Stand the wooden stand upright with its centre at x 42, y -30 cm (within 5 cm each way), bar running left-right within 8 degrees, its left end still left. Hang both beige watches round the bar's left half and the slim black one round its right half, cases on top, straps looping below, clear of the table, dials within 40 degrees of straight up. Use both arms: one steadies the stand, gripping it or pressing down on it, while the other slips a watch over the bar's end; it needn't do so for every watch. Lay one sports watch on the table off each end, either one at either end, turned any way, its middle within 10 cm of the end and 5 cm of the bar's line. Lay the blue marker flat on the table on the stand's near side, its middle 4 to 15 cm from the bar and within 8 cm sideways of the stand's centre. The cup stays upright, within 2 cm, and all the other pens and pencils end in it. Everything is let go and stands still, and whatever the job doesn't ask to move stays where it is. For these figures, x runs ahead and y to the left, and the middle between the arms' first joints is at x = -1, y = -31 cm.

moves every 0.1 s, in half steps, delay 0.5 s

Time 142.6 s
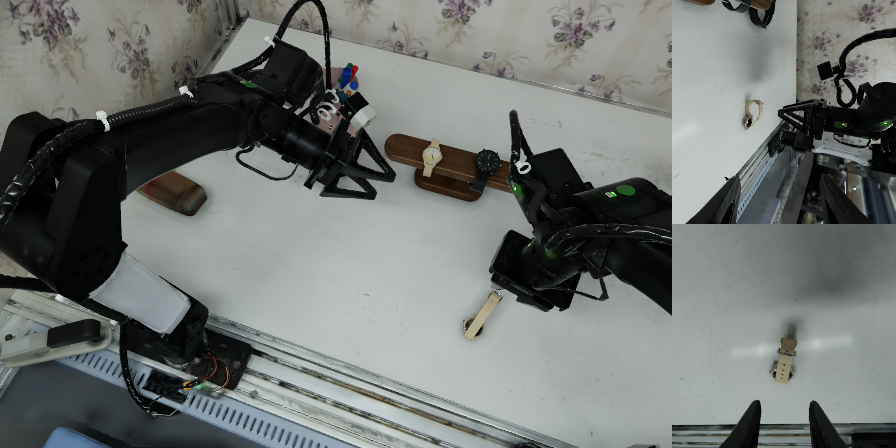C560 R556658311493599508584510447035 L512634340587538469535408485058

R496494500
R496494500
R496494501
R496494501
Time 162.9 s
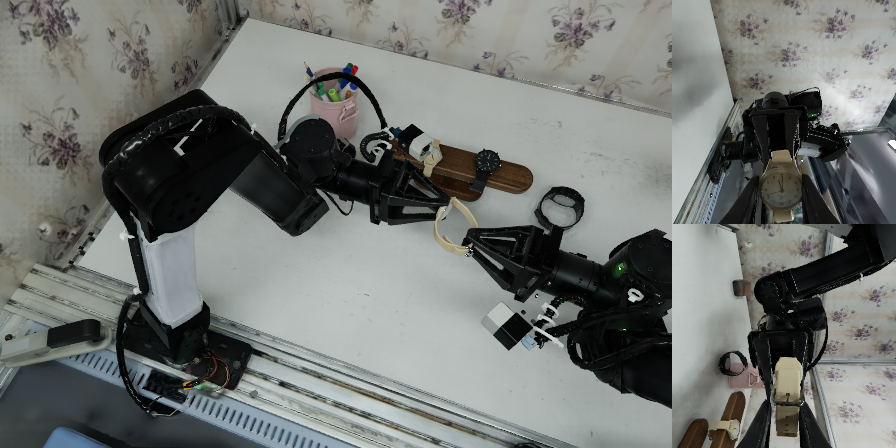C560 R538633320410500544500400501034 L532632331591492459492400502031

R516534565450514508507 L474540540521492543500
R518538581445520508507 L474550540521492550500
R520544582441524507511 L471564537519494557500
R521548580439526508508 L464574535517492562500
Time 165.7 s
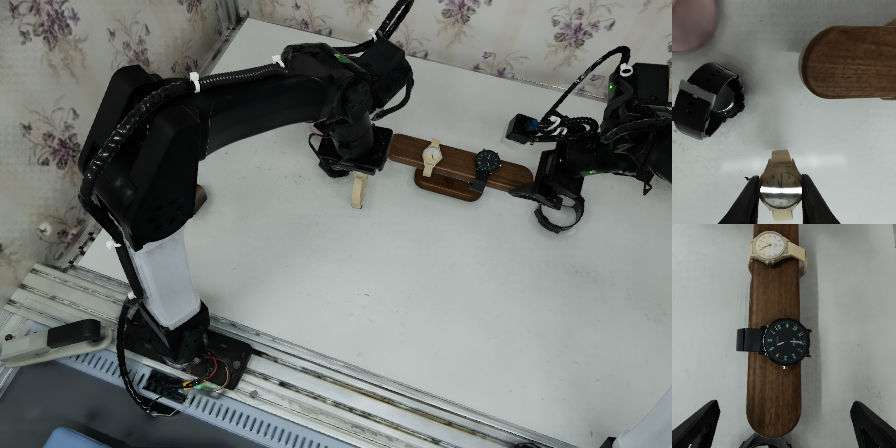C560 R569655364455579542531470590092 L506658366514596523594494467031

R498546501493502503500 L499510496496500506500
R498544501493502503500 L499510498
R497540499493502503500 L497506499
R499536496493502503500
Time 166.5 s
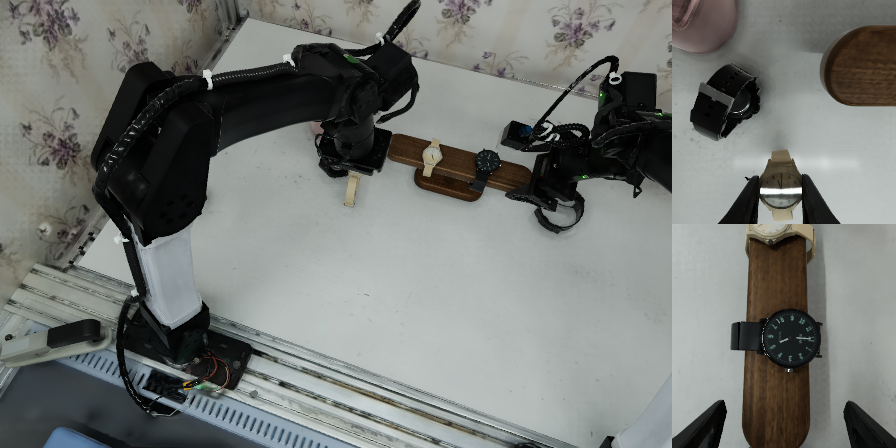C560 R570661366455579540531472591084 L504659367508597523595500468031

R496526495493502505490
R495516498497500503490
R496504500499500503490
R498498501501500502490
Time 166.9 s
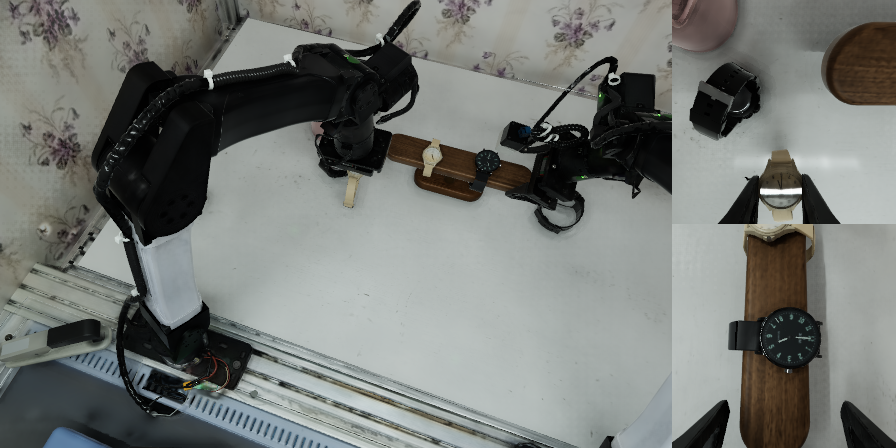C560 R570662366455580540531472591074 L504660367508597523595500468031

R497496499501500502490
R497498499501500502490
R497498499501500502490
R497496499500498500490
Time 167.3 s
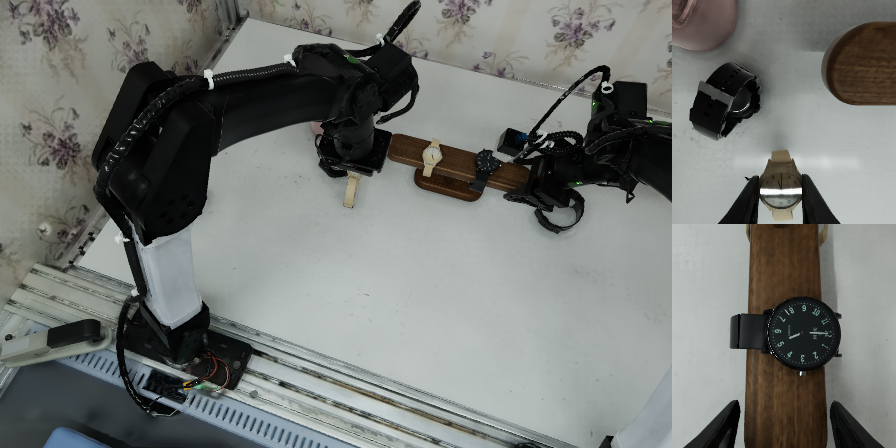C560 R570665365454580538532475591061 L504660367508597523595500468031

R497496499500498500495
R499496498500500500495
R499496498500500500495
R499496498500500500505
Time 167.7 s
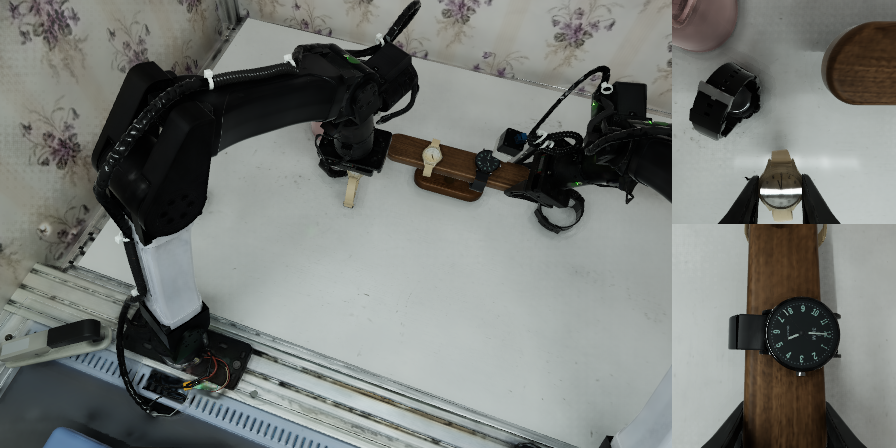C560 R570665365454580539533475591049 L504660367508597523595500468031

hold
hold
hold
hold
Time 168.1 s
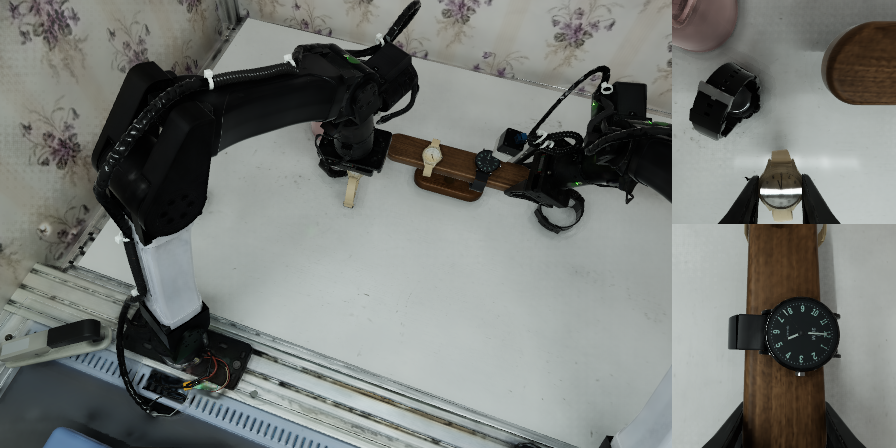C560 R570665365454580539533475591049 L505660367508597523595500468031

hold
L505498509
L508496521498500501500
L518492547496500501500
L523486566494500502500
L523484577491500504500
L517486573488502507500
L513488562486502508500
L508490550486502508500
L503496525486502508500
L499498503486502508500
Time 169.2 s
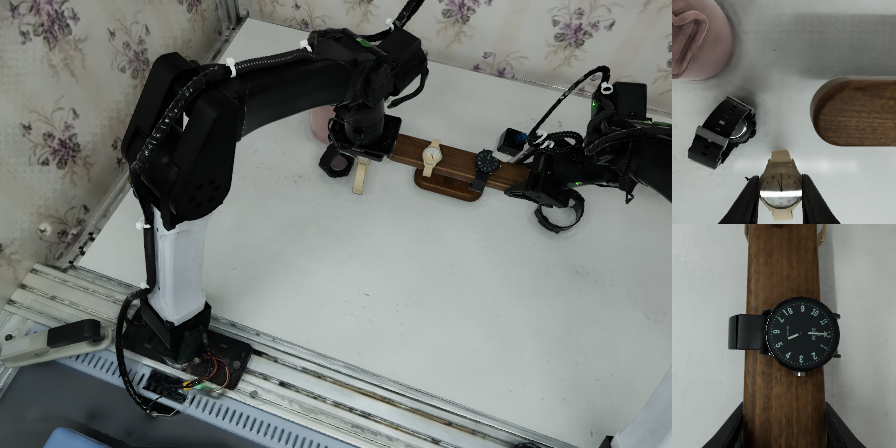C560 R570665365454580539533475591049 L510659378508597523595500468031

L496502484488502507500
L499500481489502506500
L506500481493500505500
L513500482494500502500
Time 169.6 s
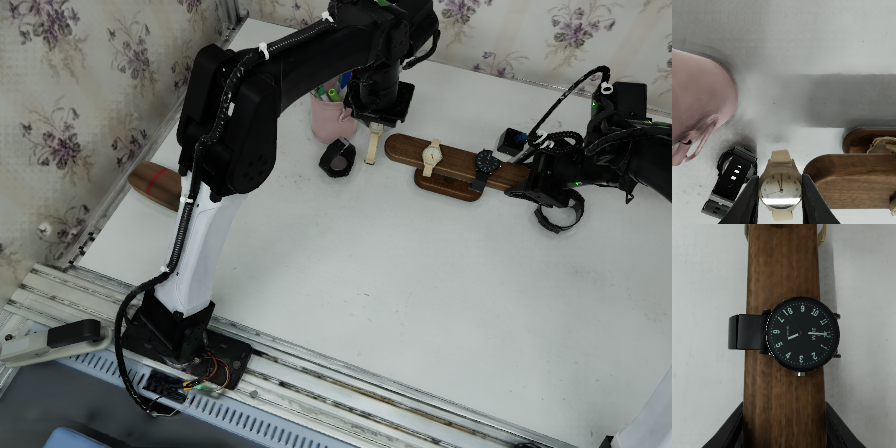C560 R570665365454580539533475591049 L515657391508597521595500468031

L522500479
L528500477
L530500478
L528500479494496502500
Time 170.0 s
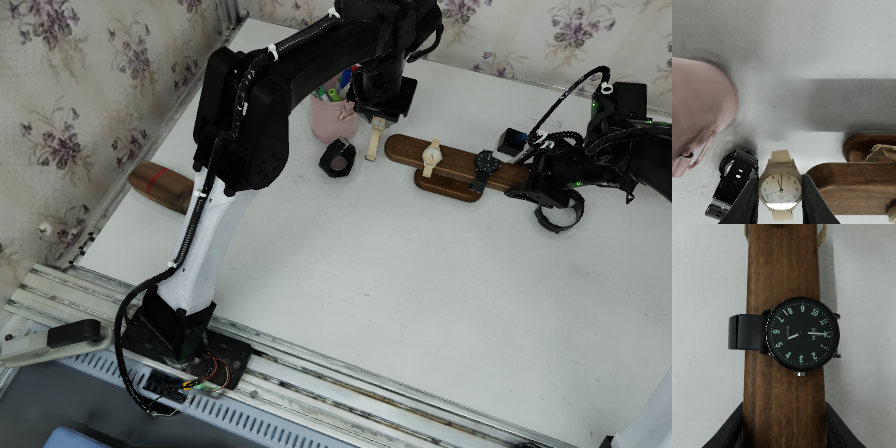C560 R569665365454580538533476591049 L515657391505598518595501467031

L525500480494496502500
L523500481496496501500
L520500480
L511500485
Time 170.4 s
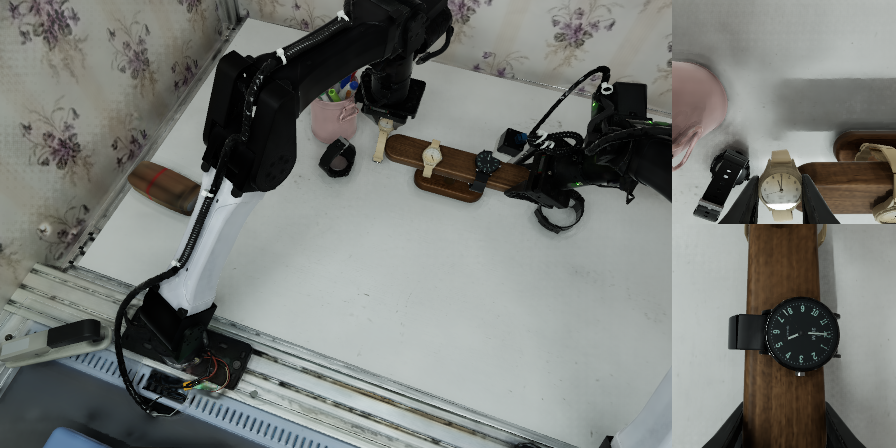C560 R569665365454580538533476591049 L520657389506598518594500465031

L510500488497496503500
L508500486497496503500
L510502486497496503500
L511500483497496503500
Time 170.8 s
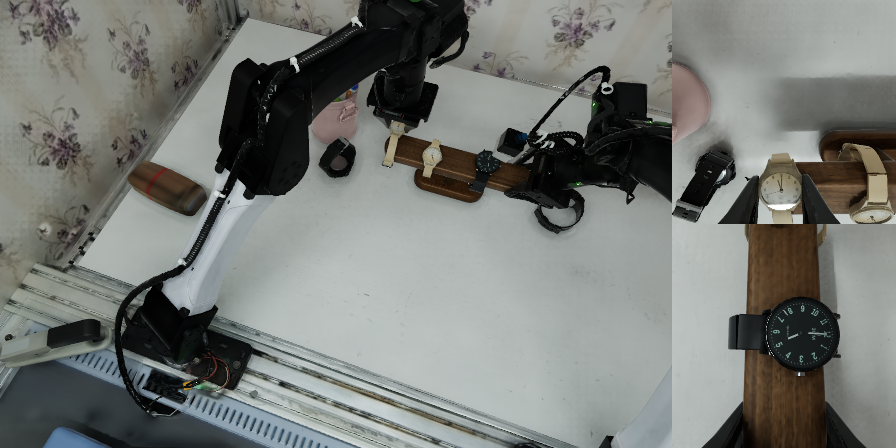C560 R569665365454580538533476591049 L524657387506598517594500465031

L506500487497496503500
L500500489497496503500
L492502490496496506500
L493502492497496503500
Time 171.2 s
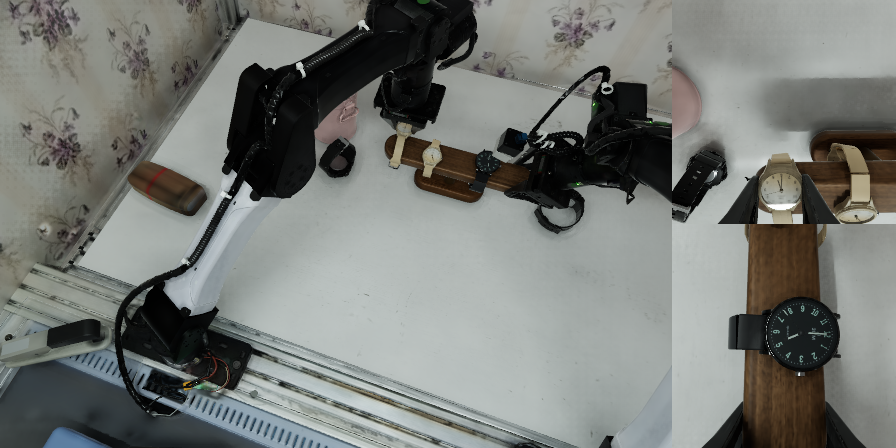C560 R569665365454580538533476591049 L527657386506598517594500465031

L495502493
L493502494
L493502494
L495502493
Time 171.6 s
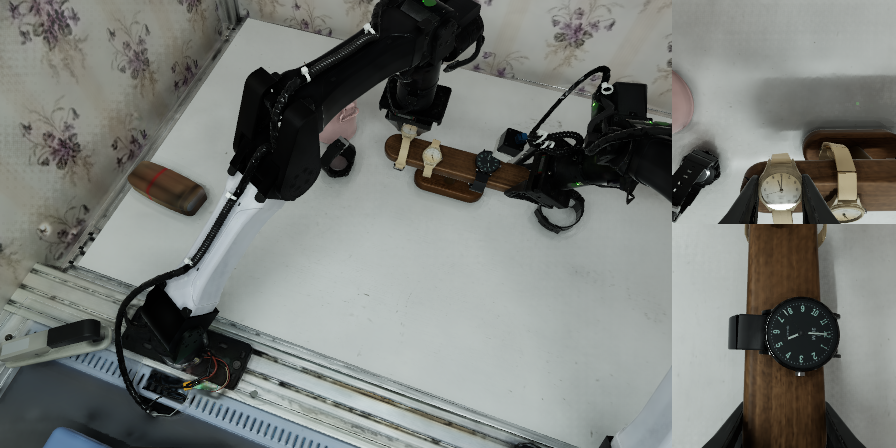C560 R569665365454580538533476591049 L528657386506598517594500465031

L496502495
L497502497
hold
hold
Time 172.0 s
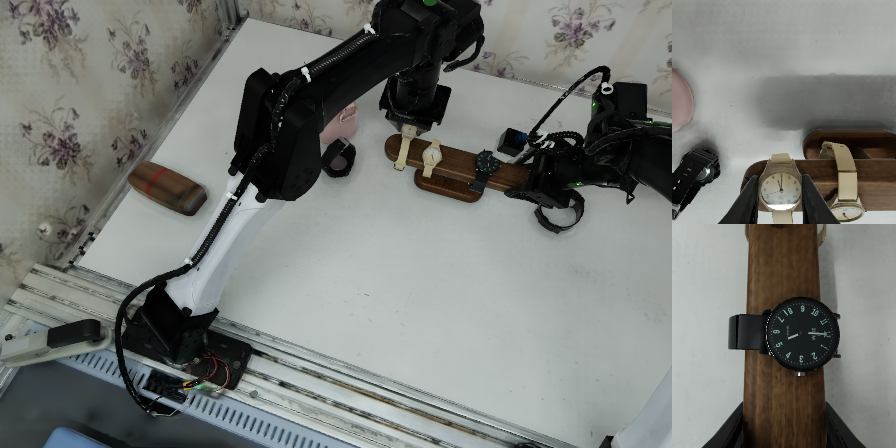C560 R569665365454580538533476591049 L527657385506598516594500467031

L500496500
L502494499
L502494499
L503494501
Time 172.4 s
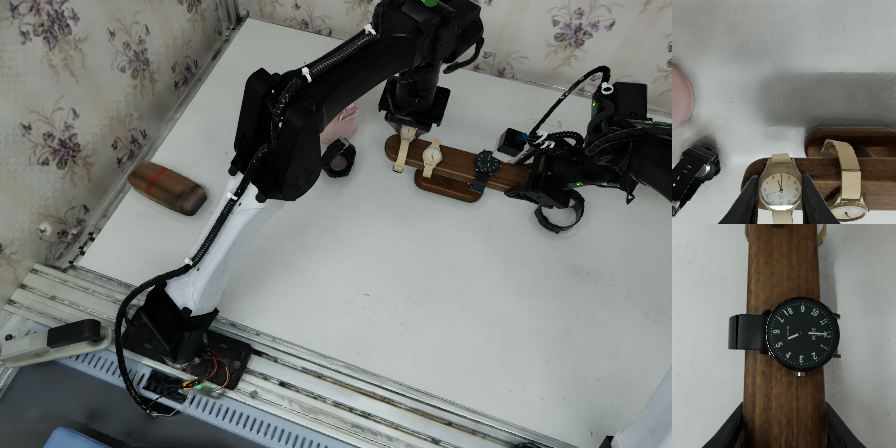C560 R569665365454580538533476591049 L527658385505599515594501467031

L501494502
L501494502
L501494502
R501500502500500500509 L501494502
L501494502
L501494502
L501494502
L501494502
R501500502500500500514 L501494502500500500514
R501500502500500500510 L501494502
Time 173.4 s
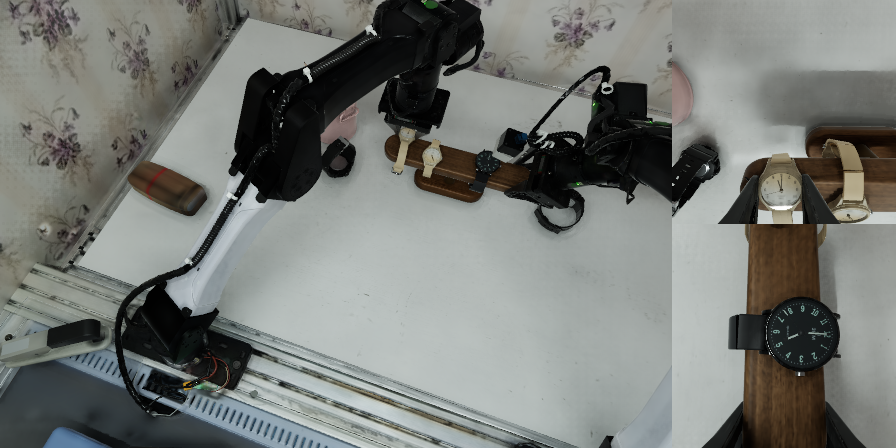C560 R569665365454580538533475591049 L527658384504599515594501467031

R500500500500500500505 L501498502500500500496
R499504498 L497512499499500503490
R499504498 L495516498497500503494
R499504498 L497516497
R499504498 L501506502
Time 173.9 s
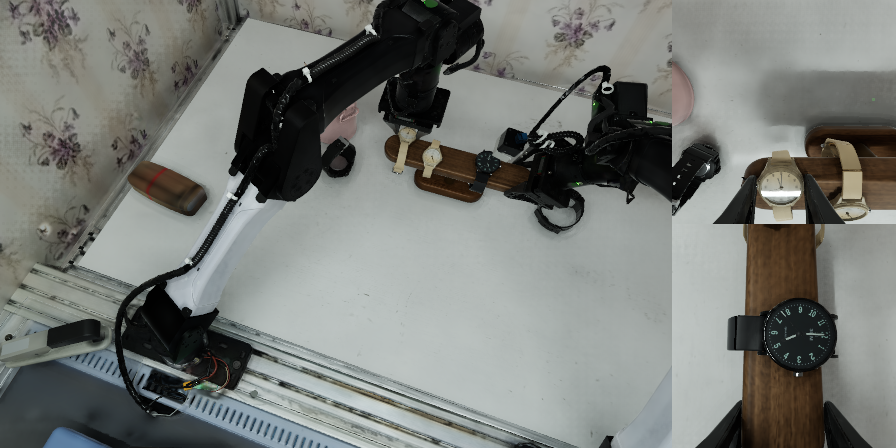C560 R569664365454580539533474591061 L527656385506598517594500467044

R499504498 L503504501
R500504496498500501529 L500490500502500499513
R500502496498500501529 L501476497502500499513
R505480492498500501522 L497450497505500496507
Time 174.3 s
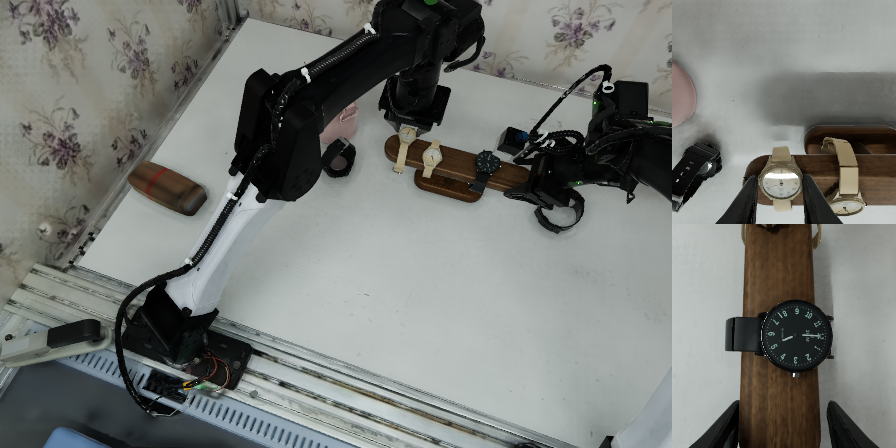C560 R569664365454580539533474591060 L527656384505599516594501467033

R512460487498500501507 L494426496507502495500
R517442483 L475440518509508496500
R521432477 L461456543513514500500
R522438473 L448480556512518504500
